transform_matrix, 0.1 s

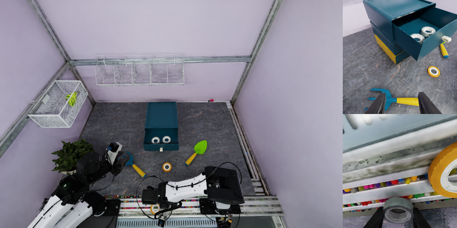R 40 -46 15, 16 -5 -99, 29 96 0, 41. L 193 168 208, 69 -54 -48, -61 -79 1, 45. Camera -115 -65 899, 64 0 -77, -1 -100 -1
right matrix: -0.943 0.294 0.158 0.040 0.289 0.956 -0.053 -0.046 -0.167 -0.004 -0.986 0.015; gripper: 0.041
left matrix: 0.387 -0.608 0.693 0.193 -0.286 -0.794 -0.537 0.168 0.877 0.009 -0.481 0.208; gripper: 0.045

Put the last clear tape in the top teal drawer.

right matrix: -0.944 0.287 0.160 0.043 0.282 0.958 -0.056 -0.047 -0.170 -0.008 -0.985 0.046; gripper: 0.000
left matrix: 0.387 -0.609 0.693 0.193 -0.287 -0.793 -0.537 0.168 0.876 0.009 -0.481 0.207; gripper: 0.046
